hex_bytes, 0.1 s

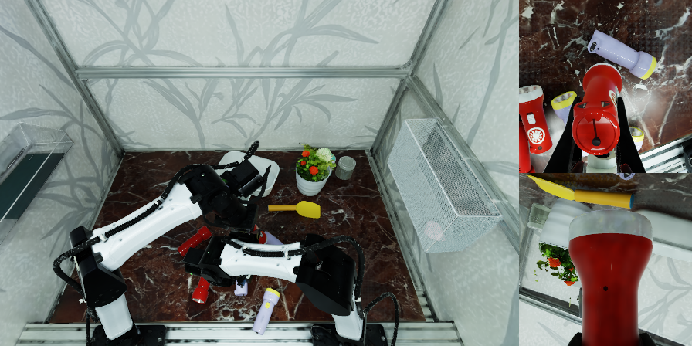R -24 711 369, 36 43 83, -93 24 28, 32. L -39 645 354, 26 95 16, 94 -21 -26, 20. Camera 880, 0 77 64, 100 1 0

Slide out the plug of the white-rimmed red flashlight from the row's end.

800800800800800800FFF800800800800800800CA6
